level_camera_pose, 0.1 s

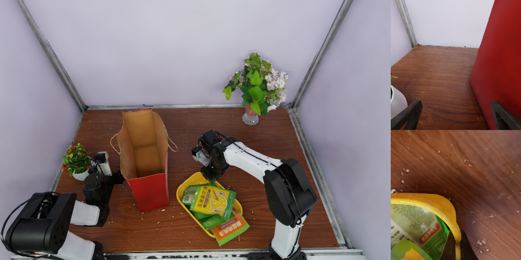R 53 826 408, -18 98 5, 72 10 69, 8. L -339 789 457, -4 24 97, 100 -5 5, 93. Camera 886, -1 78 62, 100 1 0
R513706352482598505572510569008 L415697364496524597600495505093

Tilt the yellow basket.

R520706350483598507585511552000
